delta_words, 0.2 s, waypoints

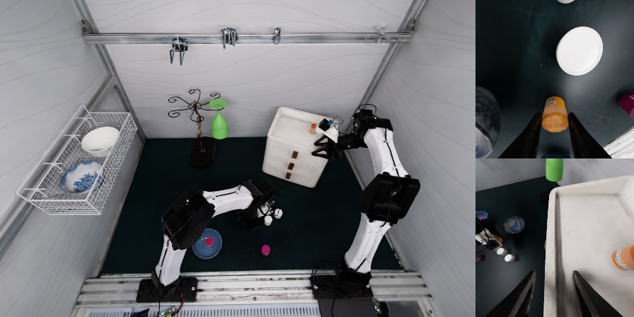R 320 626 582, -71 64 30, 39 0 92, 52. L 48 849 358, 2 100 0, 44 0 -90, 38. Camera 879, 0 76 64, 100 0 0

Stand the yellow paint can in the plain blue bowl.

R right 0 tipaway 0 close 1 L right 2 down 9 away 1 tipaway 0 close 38
